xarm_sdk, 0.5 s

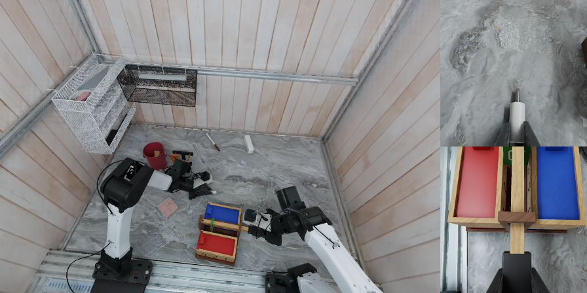R 145 -156 135, 5 59 -81, 99 -10 -1, 23. L 342 33 14, 6 -86 -50, -99 -11 6, 13. Camera -106 -41 880, 64 4 -77, 9 -100 2
right.set_servo_cartesian([144.5, -155.8, 135.1, -179.2, -36.3, 83.8])
right.set_gripper_position(216)
left.set_servo_cartesian([342.4, 32.5, 13.5, 173.0, -59.7, -77.7])
left.set_gripper_position(124)

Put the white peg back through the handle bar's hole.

right.set_servo_cartesian([144.7, -155.0, 134.7, -179.1, -36.6, 83.8])
right.set_gripper_position(114)
left.set_servo_cartesian([352.3, 29.6, 40.2, 181.4, -61.5, -84.9])
left.set_gripper_position(0)
